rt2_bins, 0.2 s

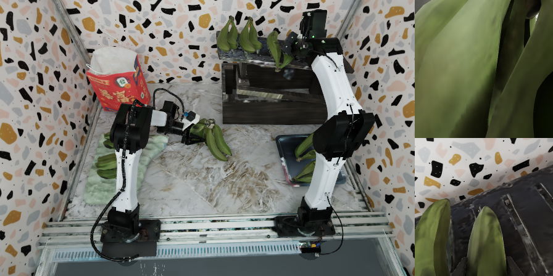R 561 -287 348, 84 -4 -54, -28 -88 -38, 35. L 382 43 48, -16 -96 -22, -99 15 6, 60. Camera -179 46 851, 56 -2 -83, -3 -100 0

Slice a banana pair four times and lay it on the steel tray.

0 95 117 130 121 131 115 177 128 128 128 128 128 128 108
